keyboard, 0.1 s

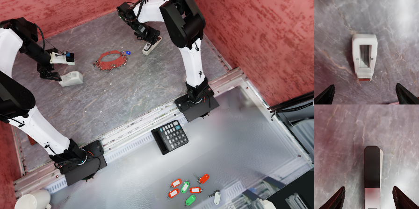R -49 650 589, 26 87 42, 85 0 -53, 70. L -481 606 360, 0 100 -2, 20 -2 -98, 90. Camera 714, -2 95 30, 100 2 0

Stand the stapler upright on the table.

R> r7 x1
